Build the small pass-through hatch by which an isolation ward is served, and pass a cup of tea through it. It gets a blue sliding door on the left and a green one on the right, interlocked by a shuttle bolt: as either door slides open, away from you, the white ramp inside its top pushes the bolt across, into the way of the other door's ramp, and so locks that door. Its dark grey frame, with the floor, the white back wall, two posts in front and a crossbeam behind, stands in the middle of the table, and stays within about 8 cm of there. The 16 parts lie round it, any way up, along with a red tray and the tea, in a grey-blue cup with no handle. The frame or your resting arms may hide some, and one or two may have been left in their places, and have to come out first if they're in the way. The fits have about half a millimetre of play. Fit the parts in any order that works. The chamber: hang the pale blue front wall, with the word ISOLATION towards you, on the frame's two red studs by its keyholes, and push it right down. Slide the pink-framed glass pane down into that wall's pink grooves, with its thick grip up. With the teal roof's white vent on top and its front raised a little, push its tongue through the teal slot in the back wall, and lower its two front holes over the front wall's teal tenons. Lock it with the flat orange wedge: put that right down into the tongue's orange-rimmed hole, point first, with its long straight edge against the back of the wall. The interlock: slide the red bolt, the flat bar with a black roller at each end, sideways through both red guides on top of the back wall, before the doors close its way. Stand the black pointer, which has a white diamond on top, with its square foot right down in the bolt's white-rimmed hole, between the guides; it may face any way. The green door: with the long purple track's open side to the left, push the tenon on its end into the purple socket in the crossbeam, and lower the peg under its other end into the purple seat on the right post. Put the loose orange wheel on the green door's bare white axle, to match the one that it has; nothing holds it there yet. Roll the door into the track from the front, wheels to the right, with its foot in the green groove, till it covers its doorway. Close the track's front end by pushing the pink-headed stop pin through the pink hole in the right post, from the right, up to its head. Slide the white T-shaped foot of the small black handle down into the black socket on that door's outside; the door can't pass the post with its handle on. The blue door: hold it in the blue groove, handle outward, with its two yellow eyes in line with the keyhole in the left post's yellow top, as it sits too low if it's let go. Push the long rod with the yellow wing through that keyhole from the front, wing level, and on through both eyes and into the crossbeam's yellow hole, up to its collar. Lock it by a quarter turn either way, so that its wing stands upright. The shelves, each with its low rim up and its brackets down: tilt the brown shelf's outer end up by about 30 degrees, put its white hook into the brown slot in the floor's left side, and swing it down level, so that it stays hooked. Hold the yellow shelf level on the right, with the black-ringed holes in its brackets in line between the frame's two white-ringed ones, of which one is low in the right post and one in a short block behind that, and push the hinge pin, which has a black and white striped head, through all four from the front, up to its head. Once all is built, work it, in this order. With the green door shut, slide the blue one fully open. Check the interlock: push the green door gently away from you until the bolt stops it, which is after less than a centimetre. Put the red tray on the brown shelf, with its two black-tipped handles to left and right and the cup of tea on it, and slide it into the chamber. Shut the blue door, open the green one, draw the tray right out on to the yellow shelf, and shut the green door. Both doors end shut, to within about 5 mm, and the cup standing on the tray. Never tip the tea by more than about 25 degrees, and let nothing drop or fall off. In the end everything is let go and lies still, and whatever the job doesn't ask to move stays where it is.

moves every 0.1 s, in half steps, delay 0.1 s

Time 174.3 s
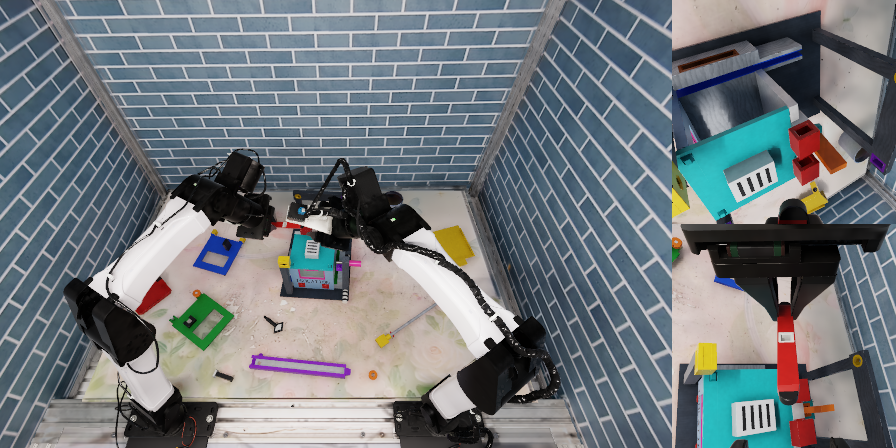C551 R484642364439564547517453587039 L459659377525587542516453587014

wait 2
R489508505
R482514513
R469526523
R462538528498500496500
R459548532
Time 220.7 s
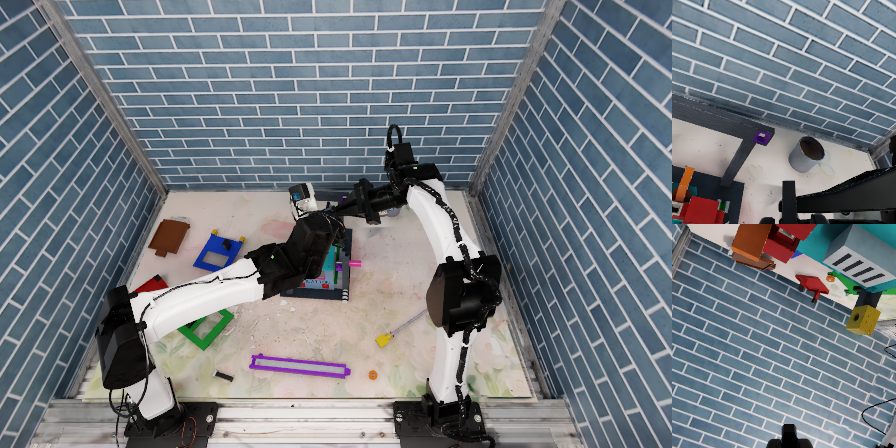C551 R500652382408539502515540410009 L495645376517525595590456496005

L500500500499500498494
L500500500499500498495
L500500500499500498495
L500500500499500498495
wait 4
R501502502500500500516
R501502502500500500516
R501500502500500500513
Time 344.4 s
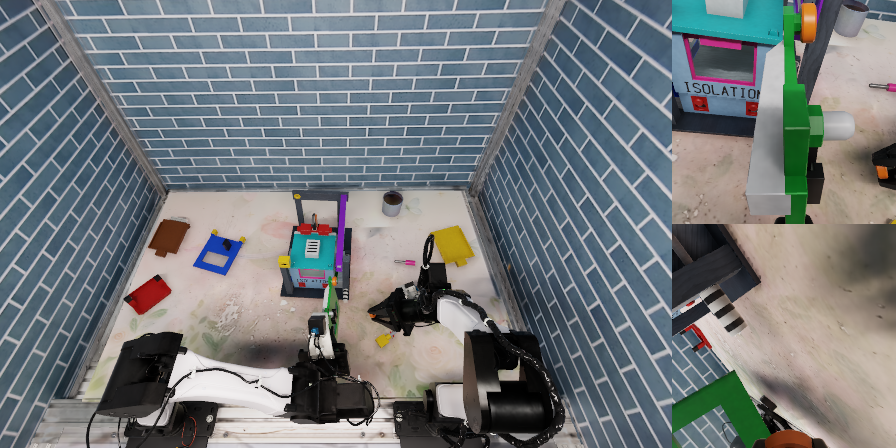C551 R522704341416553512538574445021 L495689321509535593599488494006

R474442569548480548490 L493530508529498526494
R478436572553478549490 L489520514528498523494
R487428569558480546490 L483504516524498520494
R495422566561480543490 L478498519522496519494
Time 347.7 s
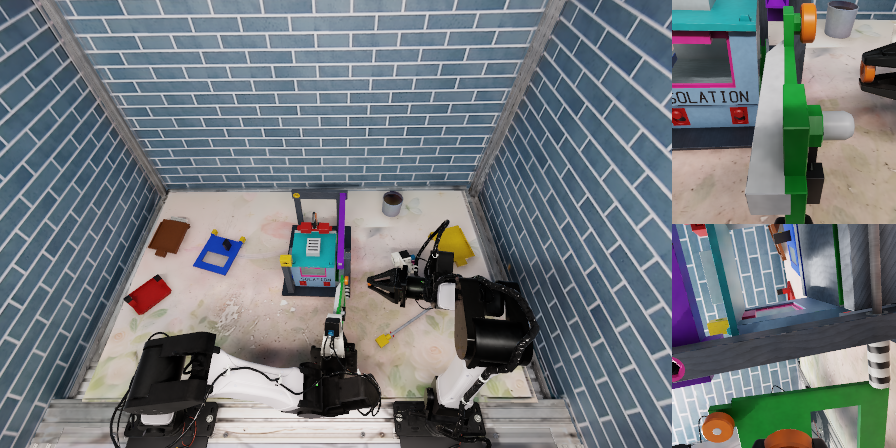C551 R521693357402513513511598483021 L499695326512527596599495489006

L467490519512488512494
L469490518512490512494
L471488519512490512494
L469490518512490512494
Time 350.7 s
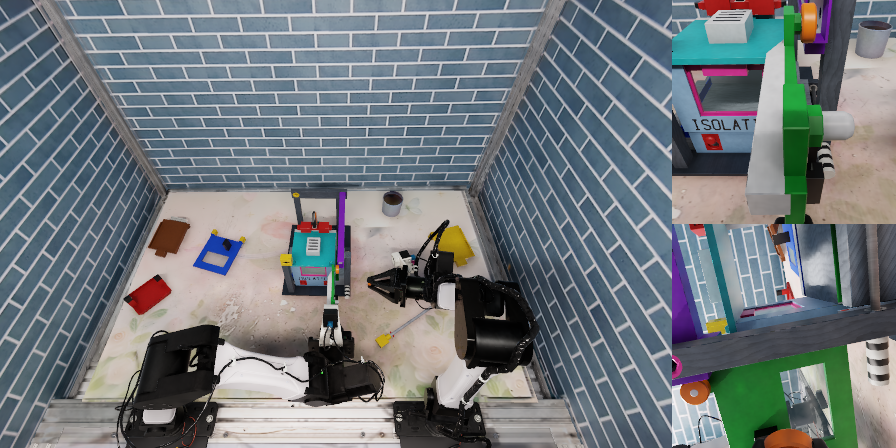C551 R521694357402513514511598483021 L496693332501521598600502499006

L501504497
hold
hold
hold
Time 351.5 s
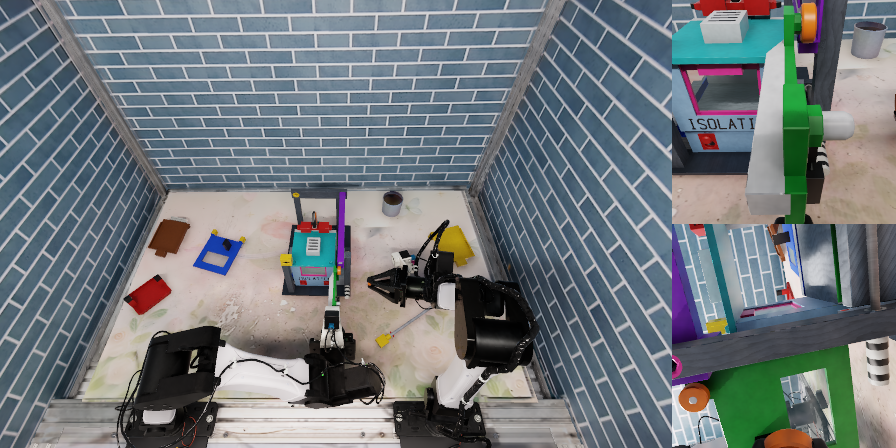C551 R521694357402513514511598483021 L496693332501521598600502498006

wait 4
L502502499497500499494
hold
hold
hold
L504500500
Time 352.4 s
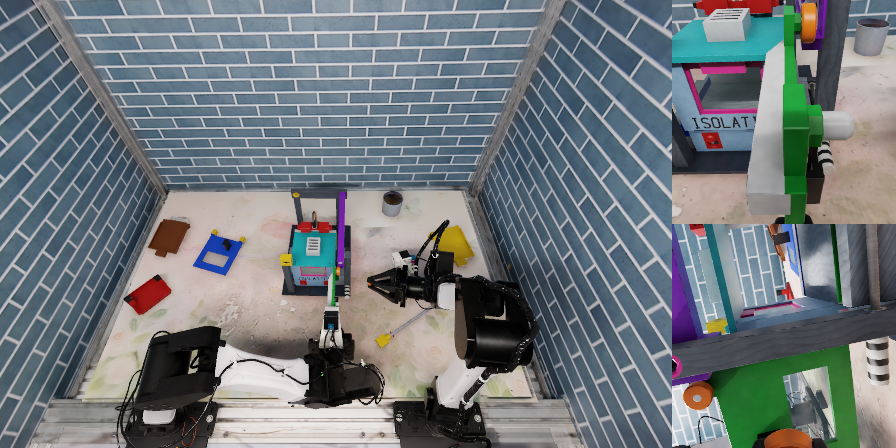C551 R521694357402513514511598483021 L496693332501521598600503498006

L504498500
L504498500
L504498500
L504496500
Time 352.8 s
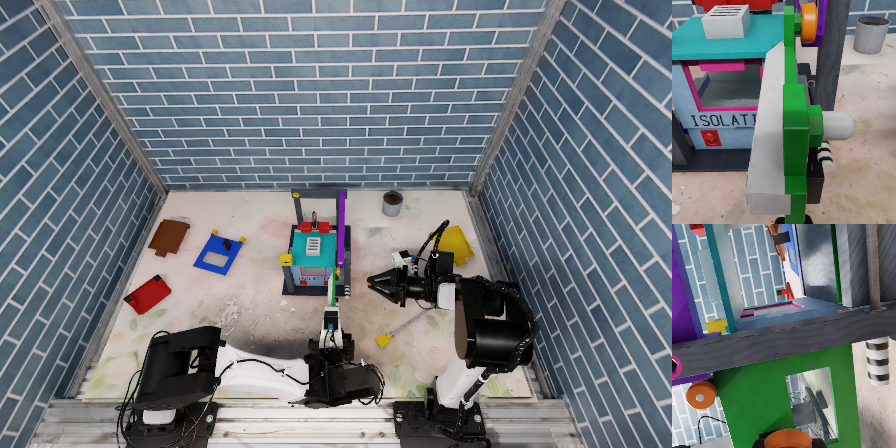C551 R521694357402513514511598483021 L496693331501522598600502498006

L504496500
L503498501
hold
hold
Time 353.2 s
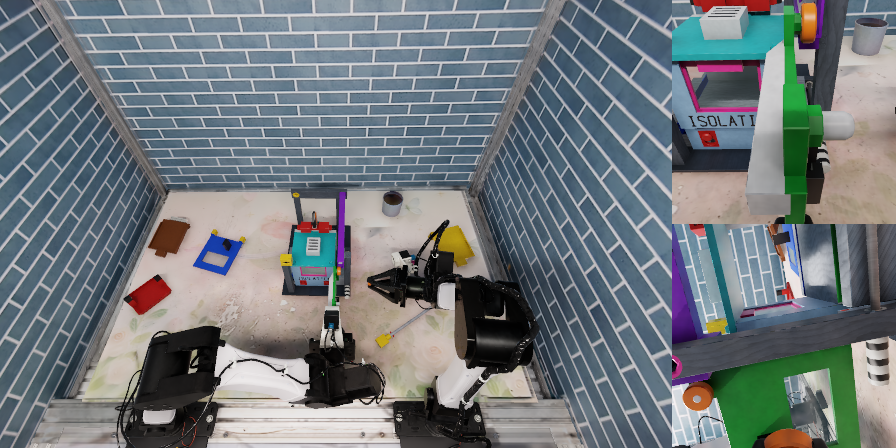C551 R521694357402513514511598483021 L497693331502522598600501498006

hold
L504500498
L506500495
L506500495
L503502497
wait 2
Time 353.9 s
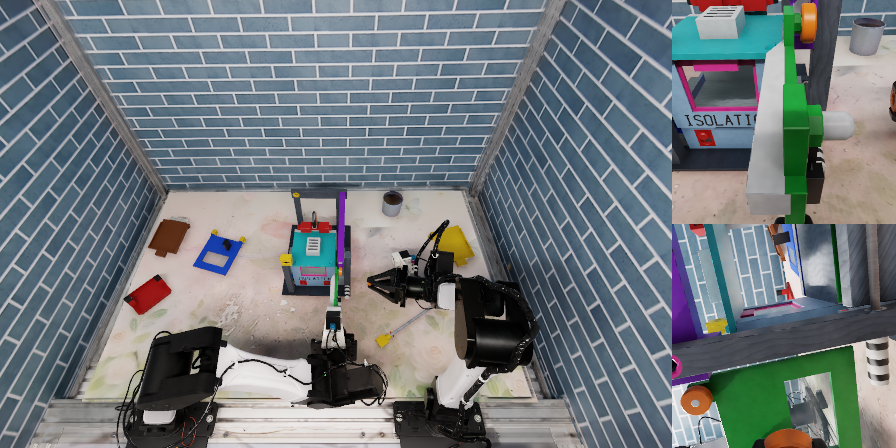C551 R521694357402513514511598483021 L497693331502522598600501498006

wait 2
L499500507
L500500515
L502498519
L503500521
L498502525
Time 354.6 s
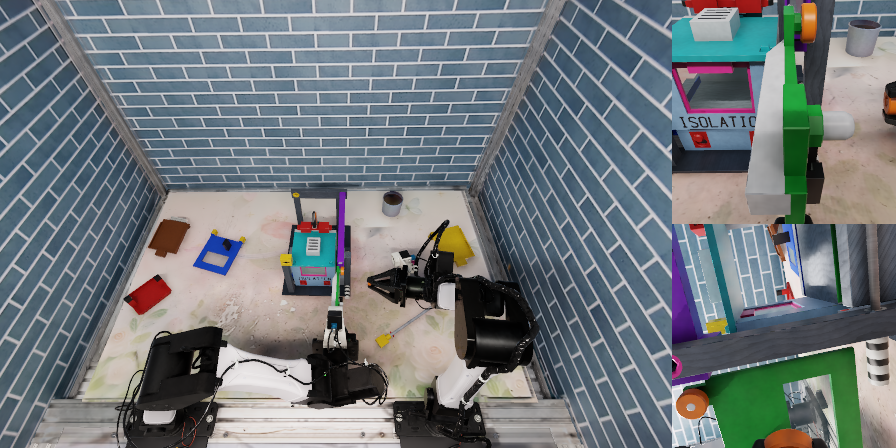C551 R521694357402513514511598483021 L499692332503521598600500497006

L494504527
L493504527
L491504535
L491502539
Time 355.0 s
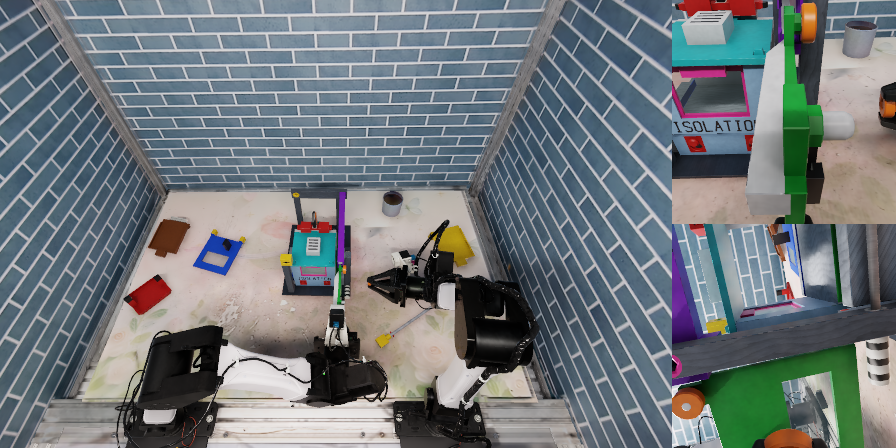C551 R521694357402513514511598483021 L499693332504521598600502496006

L491500544
L488500547
L487500548
L485500549
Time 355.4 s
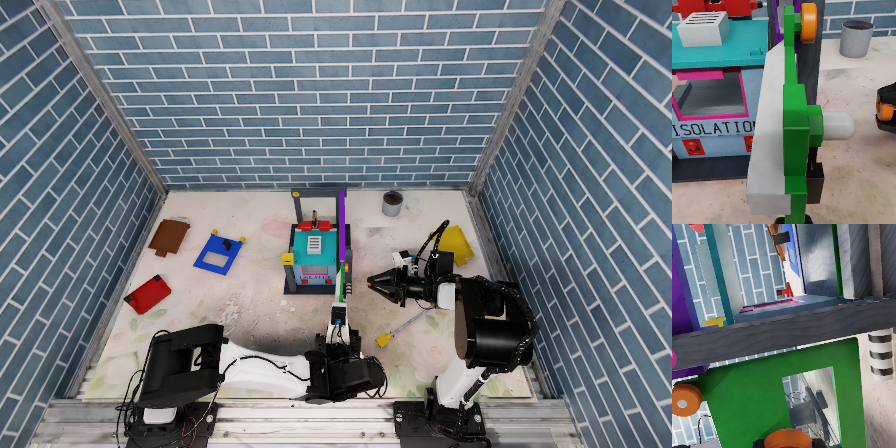C551 R521694357402513514511598483021 L500693334505521598600502494006

L484500551
L482500552
L481500555498494496494
L479500560499494498494
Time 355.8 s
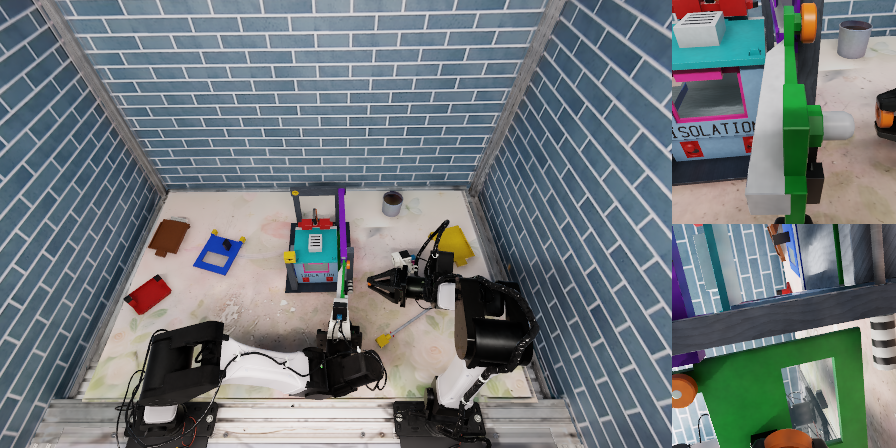C551 R521694357402513514511598483021 L501693337506521597600502493006

L479500565499494498494
L478500567499494498494
L477500565499492498494
L476500559499492498494
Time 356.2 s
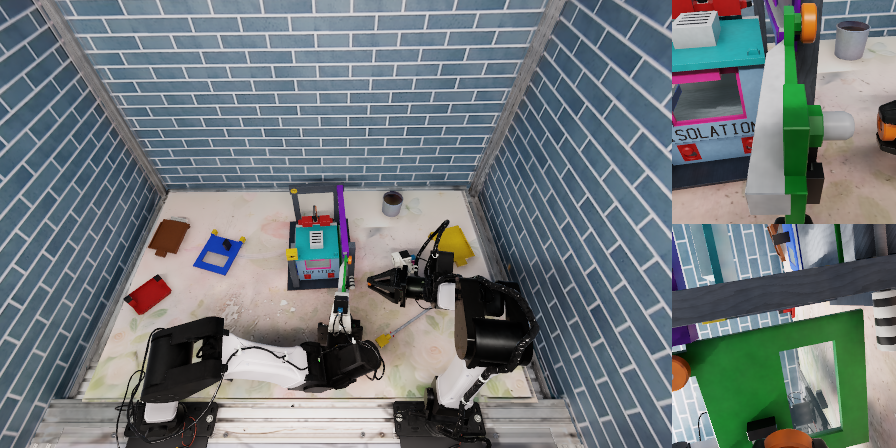C551 R521694357402513514511598483021 L502693341508522597600502492006

L475500555501490497494
L473500556501490497494
L474500558501490497494
L467502552501488497494
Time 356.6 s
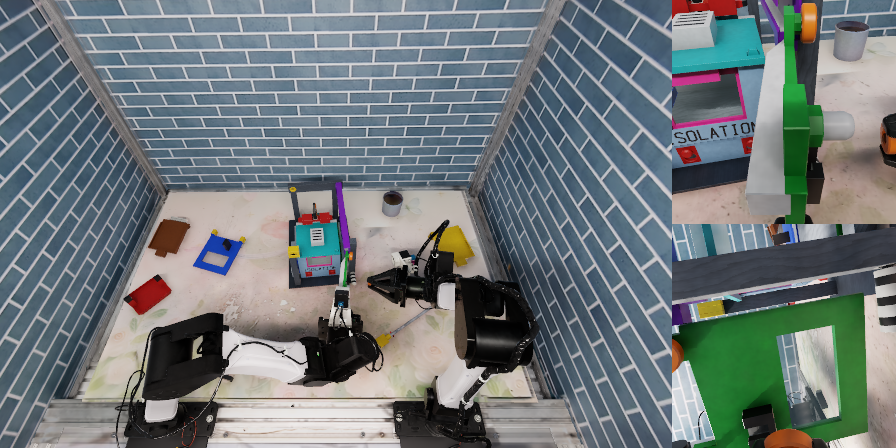C551 R521694357402513514511598483021 L502692344509523597600502491006

L464506547501486497494
L462506541502484499494
L462506541502484499494
L462506541502486499494
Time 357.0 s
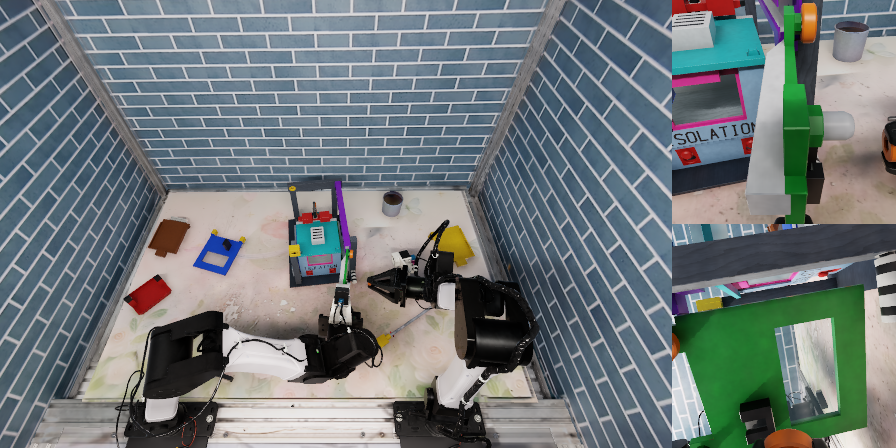C551 R521694357402513514511598483021 L502692344509523597600502491006

L462506541502484499494
L464506541502484499494
L462506541502486499494
L463506539502486499494
L464506536502486499494
L465504534503486501494
L466504531503486501494
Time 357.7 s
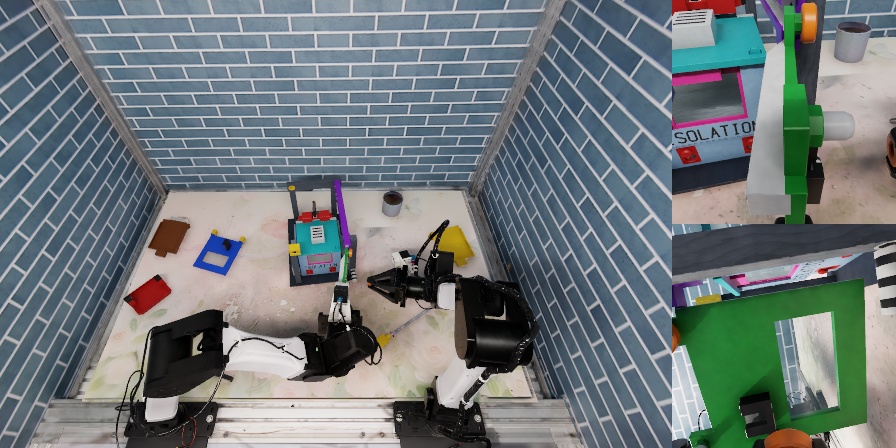C551 R521694357402513514511598483021 L502692345509523597600501491006

L466504531503486501494
L466504531503486501494
L467504533503486501494
L465504534503486501494
L467504533503486501494
L466504531503486501494
L466504531503486501494
L466506531503486501494
L500500500500500500494
hold
hold
hold
hold
L498500501
L500500500
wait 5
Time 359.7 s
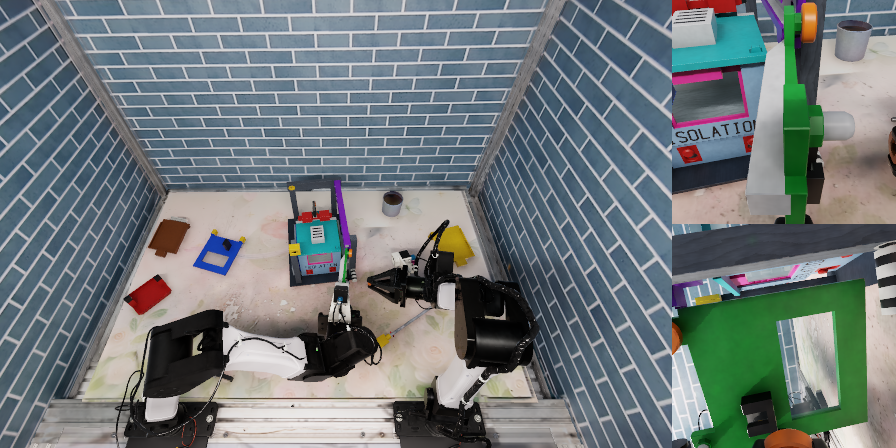C551 R521694357402513514511598483021 L502693345508524597600501491006

R505500511500498500490 L503498492
R509500525500494500490 L506498484
R512500536500490500490 L508500483500498500494
R515504533496490502490 L509498485502494499494
R516508521493488503490 L510496484502494499494
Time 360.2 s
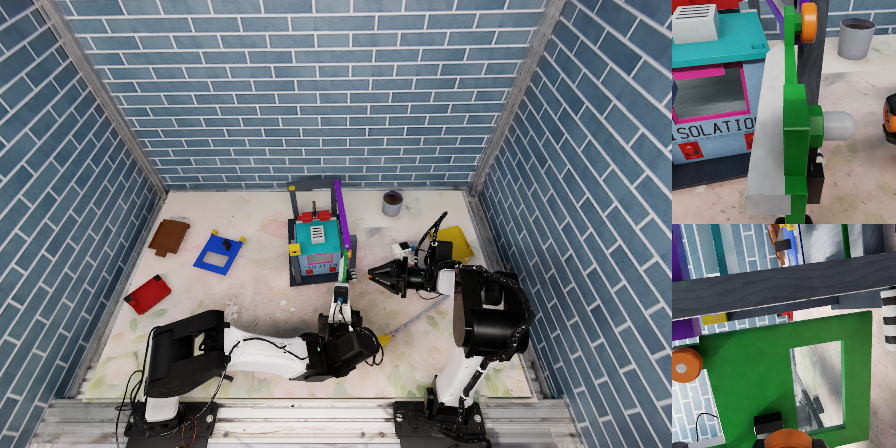C551 R523693366402515511514598487021 L502693345505524597600501494006

R514508511491486504490 L512494483502494499494
R512504512489486505490 L510494484503492501494
R510500508490486507490 L510494482503492501494
R511496504488488508490 L510492482503492501494
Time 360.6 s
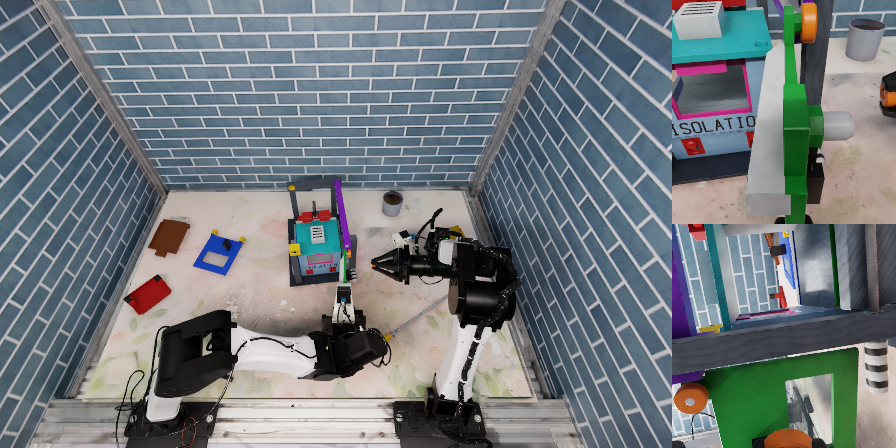C551 R525694373401516504516598489021 L503694345501524597600501499006

R510494502487490506490 L507492481503494501494
R507492492487494506490 L507492481
R504492485486496504490 L508494479503496501494
R503496481486498504490 L510492478503496503494
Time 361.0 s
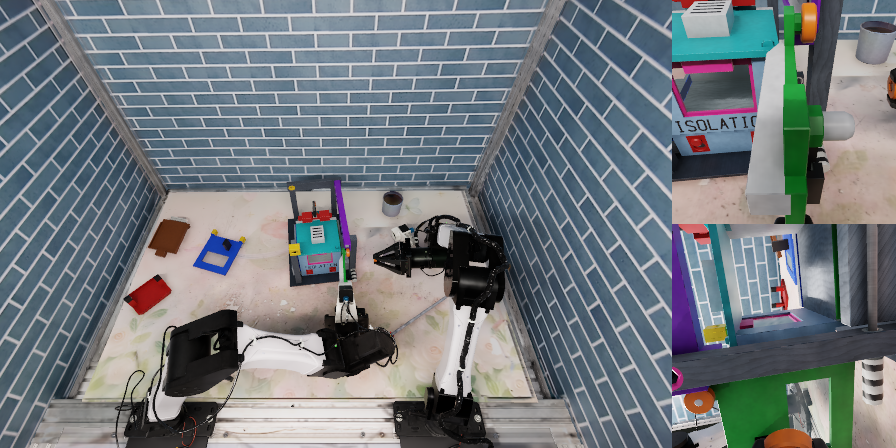C551 R526693375401515500515598491021 L503694346496524597600501504006

R502502486486500504490 L513492476503494501494
R503504488487500501490 L511492475503494503494
R503504492487500501490 L509492476502494504494
R503504492490500502490 L505494476502494505494
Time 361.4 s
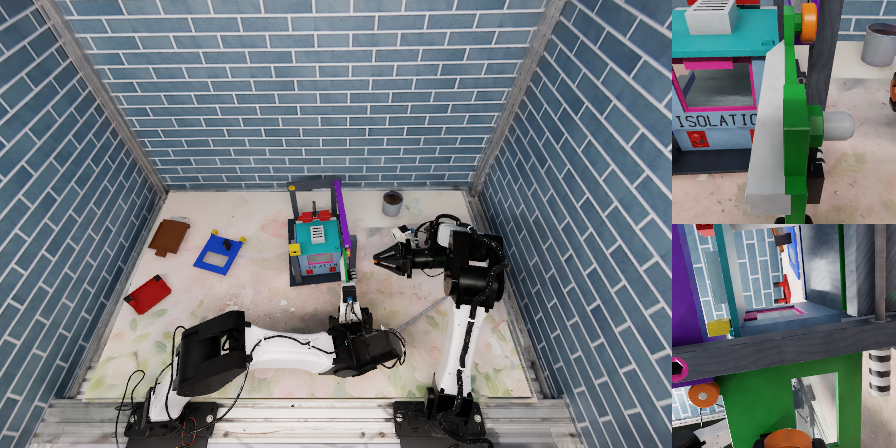C551 R526693374401514499514598488021 L506694345491524597600499509006

R502504495492500501490 L505494476502494505494
R500502496 L502494475503494507494
L502494475503498507494
L498492477504500509494
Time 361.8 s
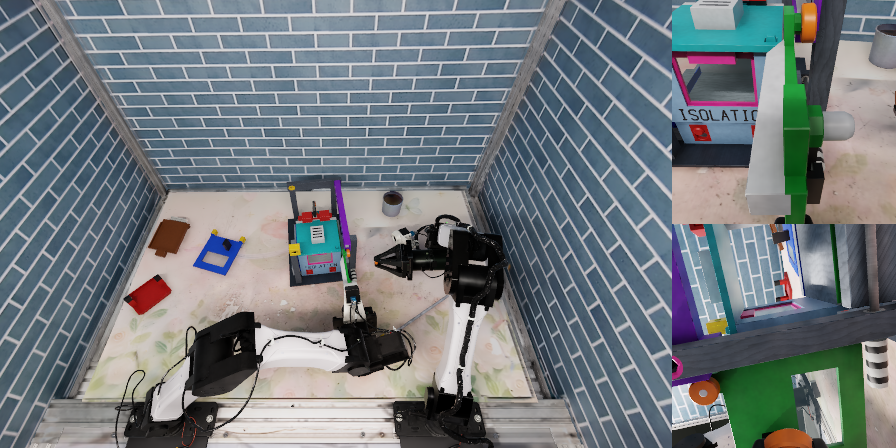C551 R526694374401513499513598485021 L507694345487525596599498514006

L498490477503502507494
L502488479505504506494
L504488485505504506494
L501490493504504505494
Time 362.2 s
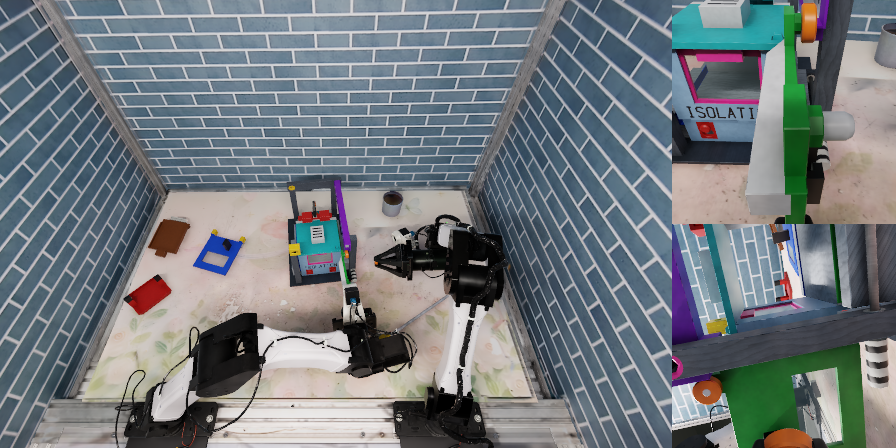C551 R526694374401513499513598485021 L506694344486524596599499514006

L499492503
L497494508
L495494504
L496492502
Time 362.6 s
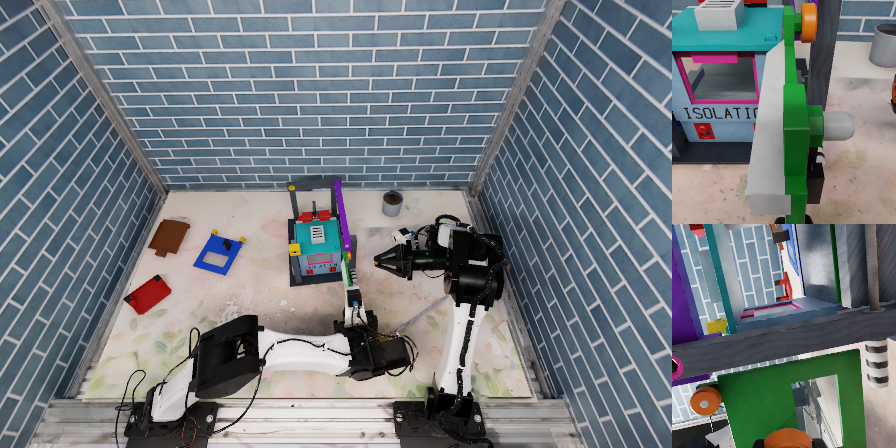C551 R526694374401513499513598485021 L507694343487523596599501513006

L495492502
L495490502
L495490502
L495488502
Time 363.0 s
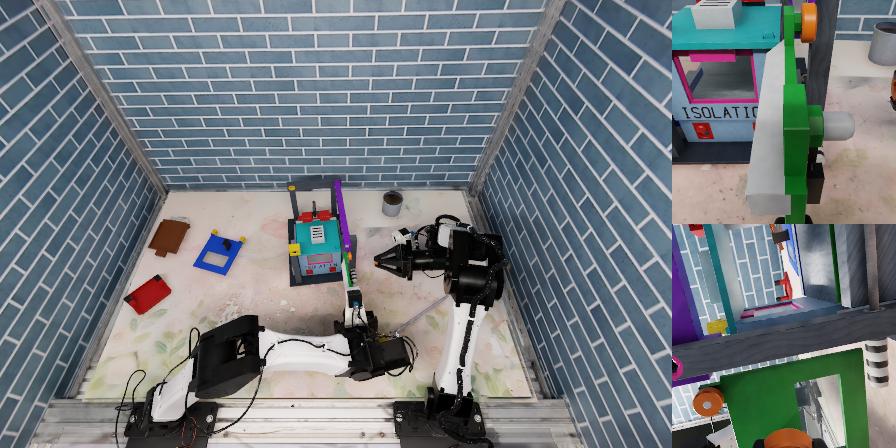C551 R526694374401513499513598484021 L507695343488523597599503512006

L496486502
L496484502
L498484501
L499486503
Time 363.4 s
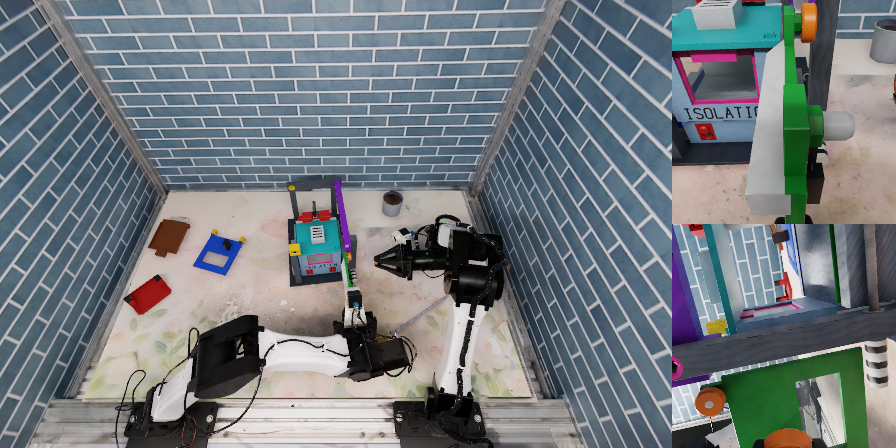C551 R526694374401513499513598485021 L506694343488523597599503512006

L499492503
hold
hold
hold
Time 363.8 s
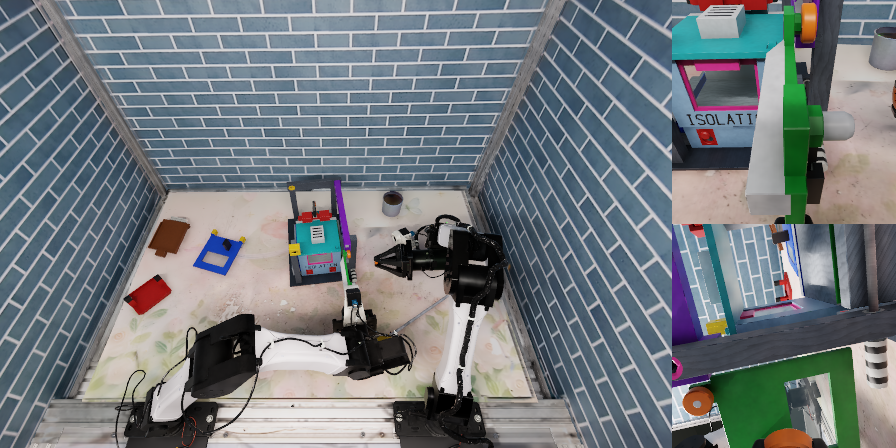C551 R526693374401513499513598485021 L506693344488522597599501512006

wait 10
L501502502
L502502504
L500502504
L499502507
L497502508
L498500510
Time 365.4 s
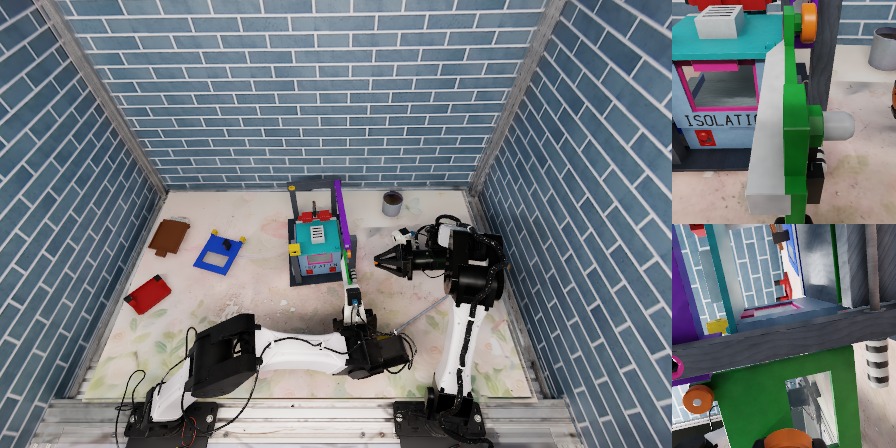C551 R526693374401513499513598485021 L506693344488522597599502512006

L500500509
L500498509
L500496509
L499496507
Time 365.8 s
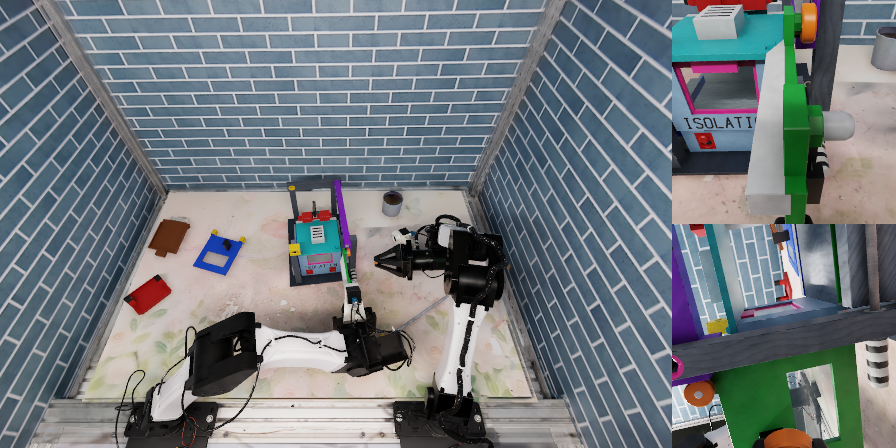C551 R526693374401513499513598485021 L506694346487522597599503513006

L499496507
L501496508
L501496506
L502496504
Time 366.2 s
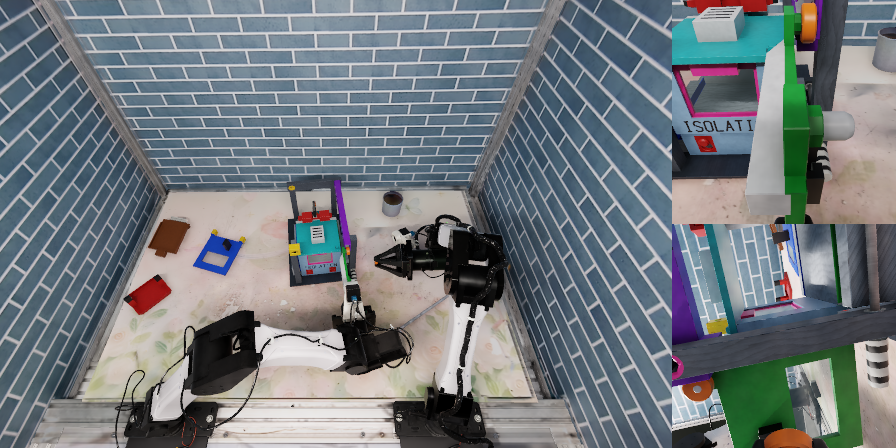C551 R526693374401513499513598485021 L506693347487522597599503513006

L501496502
L502496499
hold
hold
